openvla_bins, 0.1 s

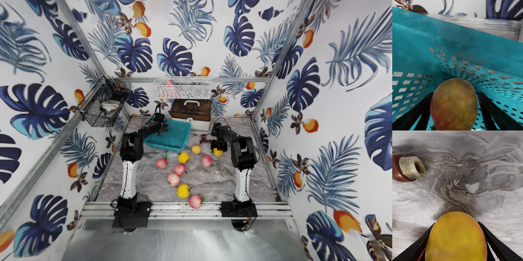R 164 151 993, 0 63 78, 99 11 -9, 69. L -296 -8 1109, -15 9 98, 98 -8 16, 79. Camera 895, 0 -63 -78

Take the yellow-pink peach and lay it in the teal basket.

128 127 123 125 128 128 79 130 126 116 126 129 128 218
